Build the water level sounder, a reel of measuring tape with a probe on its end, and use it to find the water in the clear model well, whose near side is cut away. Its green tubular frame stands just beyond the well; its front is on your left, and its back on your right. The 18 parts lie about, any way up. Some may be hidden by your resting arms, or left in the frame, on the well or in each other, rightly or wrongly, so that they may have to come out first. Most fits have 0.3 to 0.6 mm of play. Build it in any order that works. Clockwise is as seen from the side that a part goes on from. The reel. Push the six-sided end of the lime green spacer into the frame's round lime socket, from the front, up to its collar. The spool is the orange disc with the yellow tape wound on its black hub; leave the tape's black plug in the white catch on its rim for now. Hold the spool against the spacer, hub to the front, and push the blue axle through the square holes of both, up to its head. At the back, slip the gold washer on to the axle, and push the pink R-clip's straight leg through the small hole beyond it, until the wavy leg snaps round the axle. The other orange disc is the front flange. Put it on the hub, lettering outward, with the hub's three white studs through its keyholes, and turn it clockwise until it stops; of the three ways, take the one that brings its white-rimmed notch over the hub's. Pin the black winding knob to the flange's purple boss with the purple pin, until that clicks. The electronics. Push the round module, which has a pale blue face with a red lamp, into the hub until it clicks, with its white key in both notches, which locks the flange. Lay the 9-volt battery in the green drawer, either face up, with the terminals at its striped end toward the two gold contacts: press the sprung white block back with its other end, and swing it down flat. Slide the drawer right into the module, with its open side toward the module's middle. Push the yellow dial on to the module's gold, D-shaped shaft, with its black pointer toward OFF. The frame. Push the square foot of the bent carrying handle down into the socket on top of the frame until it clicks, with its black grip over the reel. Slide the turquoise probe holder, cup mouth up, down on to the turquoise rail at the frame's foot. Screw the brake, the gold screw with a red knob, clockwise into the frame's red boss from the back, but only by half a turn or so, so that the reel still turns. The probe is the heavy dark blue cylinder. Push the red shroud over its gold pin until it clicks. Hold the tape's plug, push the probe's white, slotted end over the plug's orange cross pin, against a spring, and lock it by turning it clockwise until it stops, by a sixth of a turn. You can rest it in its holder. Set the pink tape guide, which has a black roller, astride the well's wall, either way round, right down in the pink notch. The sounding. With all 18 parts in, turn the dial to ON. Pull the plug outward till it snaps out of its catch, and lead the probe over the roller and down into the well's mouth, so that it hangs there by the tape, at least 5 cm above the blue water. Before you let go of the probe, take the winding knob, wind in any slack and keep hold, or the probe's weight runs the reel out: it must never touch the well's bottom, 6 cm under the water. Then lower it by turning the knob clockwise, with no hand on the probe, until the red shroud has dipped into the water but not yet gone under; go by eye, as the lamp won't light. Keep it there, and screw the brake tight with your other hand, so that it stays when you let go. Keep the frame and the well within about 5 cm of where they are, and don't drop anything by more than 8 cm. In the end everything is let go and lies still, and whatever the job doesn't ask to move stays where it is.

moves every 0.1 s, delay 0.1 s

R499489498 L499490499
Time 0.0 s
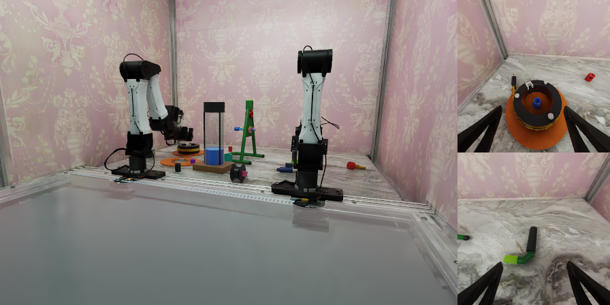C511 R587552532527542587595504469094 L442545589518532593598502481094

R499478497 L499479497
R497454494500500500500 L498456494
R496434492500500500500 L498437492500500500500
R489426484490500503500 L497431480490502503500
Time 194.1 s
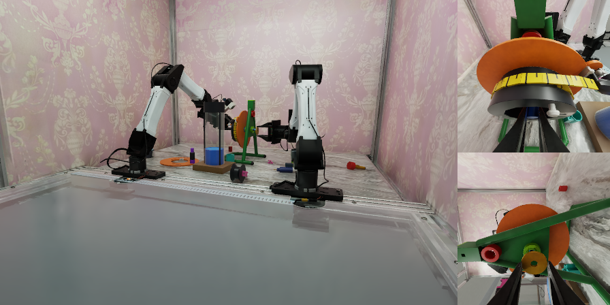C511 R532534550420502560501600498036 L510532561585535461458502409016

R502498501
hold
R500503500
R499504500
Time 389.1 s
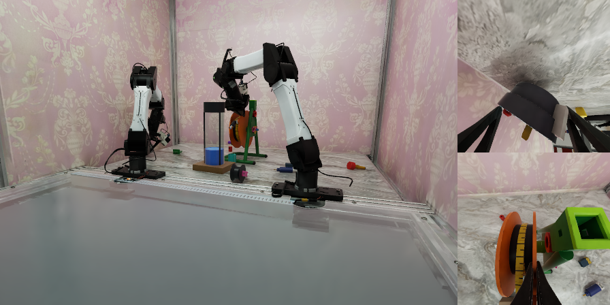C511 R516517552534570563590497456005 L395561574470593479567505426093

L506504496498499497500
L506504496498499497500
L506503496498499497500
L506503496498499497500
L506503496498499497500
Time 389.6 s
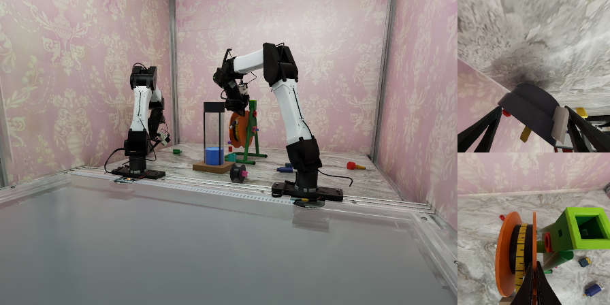C511 R516517552534570563590497456005 L395561574470593479567505426094

L505503496498499497460
L504503496498499498460
L504504495498499498460
L501511497497500499460
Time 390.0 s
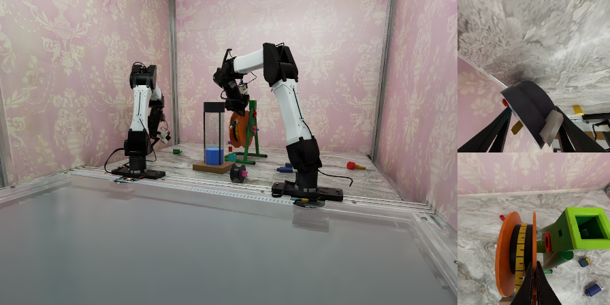C511 R516517552534570563590497456005 L396559574472594480567504426063

L501511497497500499460
L501511497497500499460
L501511497497500499490
L501510497497500499490
L501510497497500499490
L501511497497500499490
L501511497497500499490
L501511497497500499490
L501511497497500499490
L501511497497500499490
L501510497497500499490
L501510497497500499490
L501510497497500499490
L501511497497500499490
L501511497497500499490
L501509498
L501507498498500500490
L501505499
L500504499
L500502500499500500490
L500500500500500500490
L501500500500500500514
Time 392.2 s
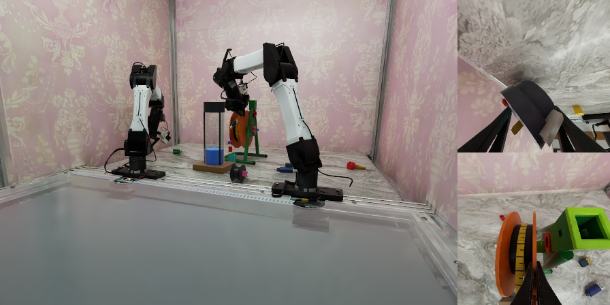C511 R516517552534570563590497456005 L396559574472594480567505426063

L501500499
L501500498500500500505
L494494506503500505493
L490491514507501507500
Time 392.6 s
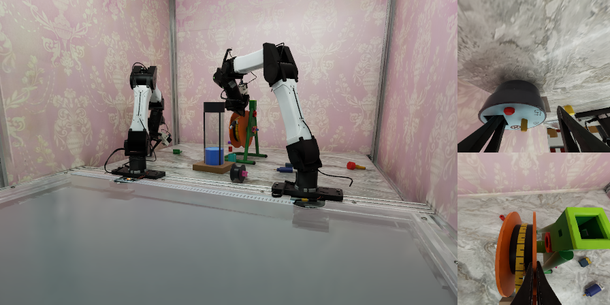C511 R516517552534570563590497456005 L399562569479594473569495428071

L488489514507501509505
L488489514507502510510
L487488514507502510508
L488488515508502510508
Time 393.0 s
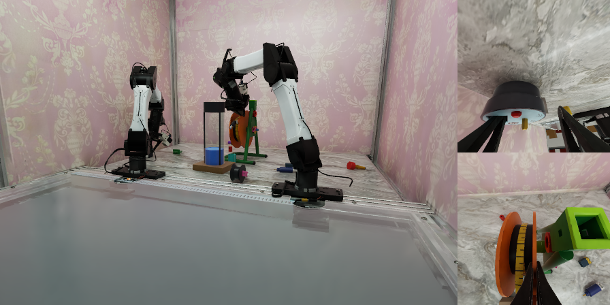C511 R516517552534570563590497456005 L400562569481594472569493428077

L488487515508502510505
L488487515509502511508
L489486517509502511506
L489486517510502511508
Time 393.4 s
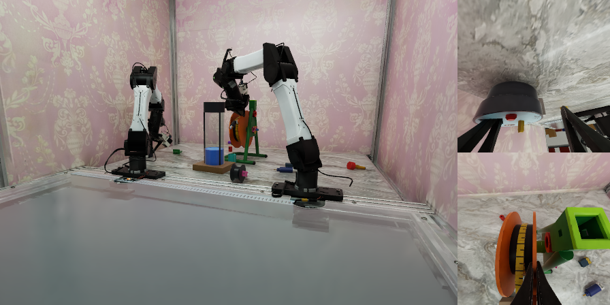C511 R516517552534570563590497456005 L401563567481594471569491428087

L488486517510502510505
L487486518510502510500
L487486519510502510500
L487486519510502510500
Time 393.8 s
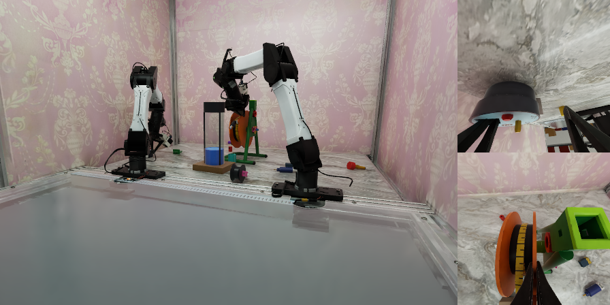C511 R516517552534570563590497456005 L401563567481593470569491428093

L487486519510502510500
L487486519510502510500
L487487519510502510500
L488487517509502509500
L489488514508501508500
L490491510505501506500
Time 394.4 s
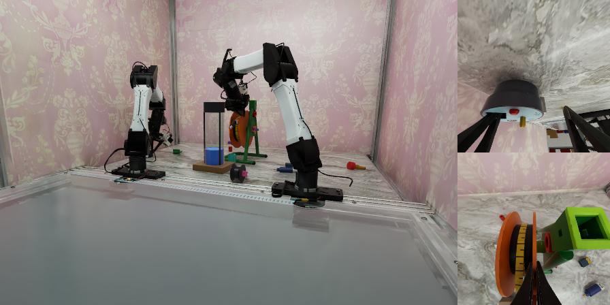C511 R516517552534570563590497456005 L400561569477594475568498427093

L493495506503500504500
L496498503
hold
hold
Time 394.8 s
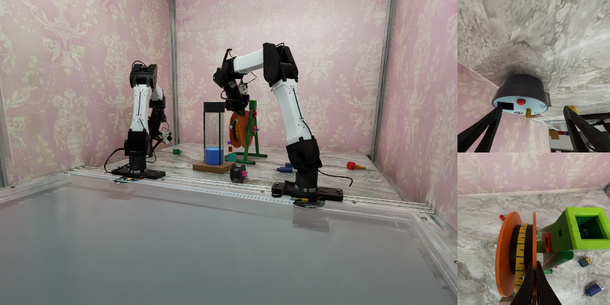C511 R516517552534570563590497456005 L398559572472594479568504427093

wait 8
L501495499499502499500
L501489499499504499500
L501489501499514500500
L500492501498522500500
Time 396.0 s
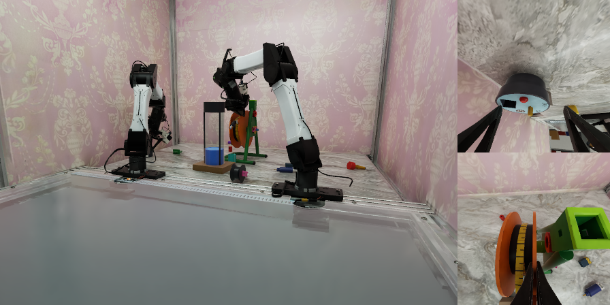C511 R516517552534570563590497456005 L398558572472594481567505426093

L499495501497529501500
L498500502497533502500
L498503503497535502500
L497502506498536502500
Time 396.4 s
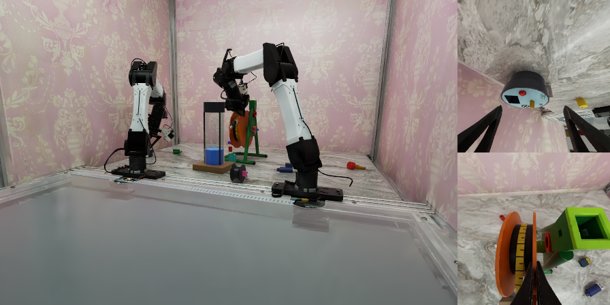C511 R516517552534570563590497456005 L398556572469594486548503412093

L497501508499536503500
L497501509499536503500
L497504508499530503500
L496507508499524503500
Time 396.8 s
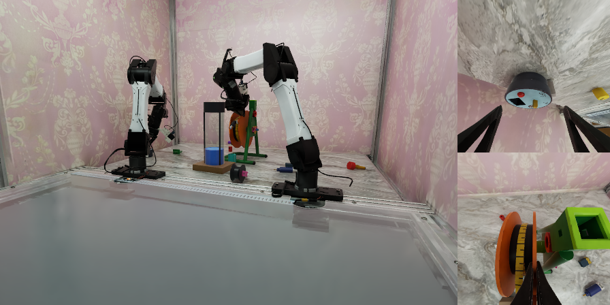C511 R516517552534570563590497456005 L398556573466594496519503402093

L496507506499516502500
L497506504500511502500
L497504502500507502500
L498503501500505502500
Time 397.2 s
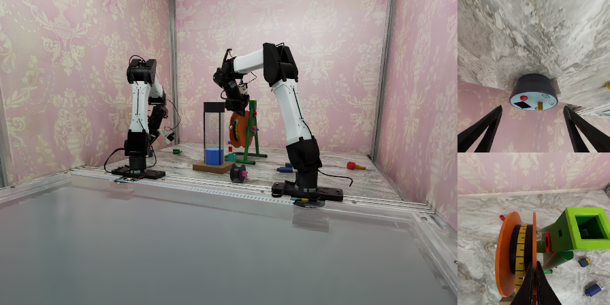C511 R516517552534570563590497456005 L398557575465594500505502400093

L498502500500503502500
L498502500500502502500
L498502499
hold
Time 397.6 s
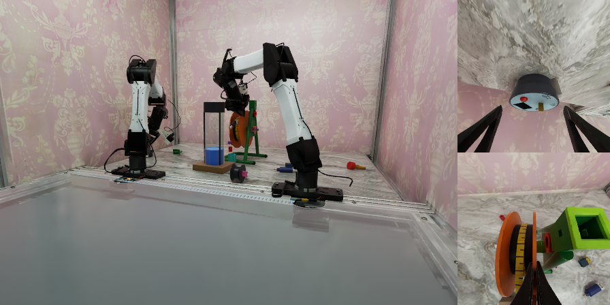C511 R516517552534570563590497456005 L397557575464593501502502400093

hold
hold
hold
hold
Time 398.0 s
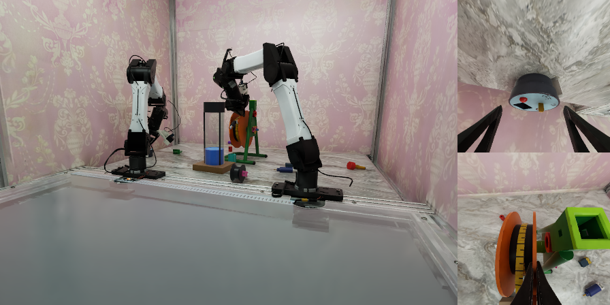C511 R516517552534570563590497456005 L397558575463593502502502400093

L500503500
L499507499499501499500
L498509499
L498511500
L499509501
L499510501
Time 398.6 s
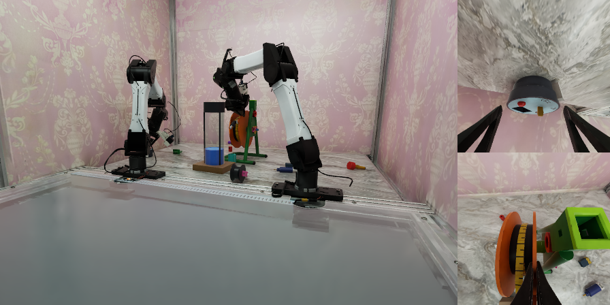C511 R516517552534570563590497456005 L397559575463593502500502400093

L498512500498501498500
L498512499
L498510499
L499510499
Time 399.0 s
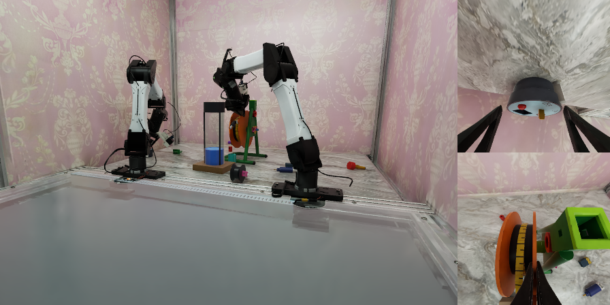C511 R516517552534570563590497456005 L397560575463593503499503400093

L499509499
L499509498
L499509498498499498500
L500509498
